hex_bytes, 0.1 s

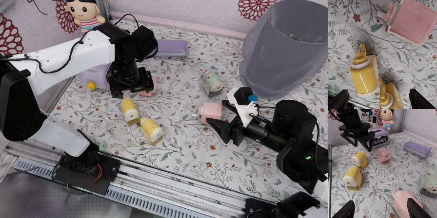R 143 501 298, -70 32 64, 68 0 74, 71. L -109 562 414, 0 99 14, 97 -3 22, 79. Camera 695, -2 85 53, 100 2 0

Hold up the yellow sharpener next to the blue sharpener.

80080080080080080033D8087E380A8067ED7CC215
